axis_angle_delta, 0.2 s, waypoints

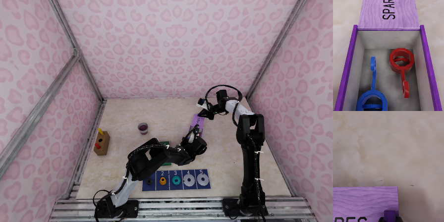R 532 -168 63, 22 67 -71, 95 -32 -1, 10. L 349 -101 35, 77 -26 -58, -32 -95 0, 82. Camera -115 61 884, 64 0 -77, -1 -100 -1

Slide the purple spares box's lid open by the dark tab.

right position: 0.0 -0.1 0.0; rotation: -0.33 -0.66 -0.68 0.6; gripper: 3.6
left position: 0.0 -0.1 0.0; rotation: 0.89 -0.43 0.16 0.4; gripper: 7.4
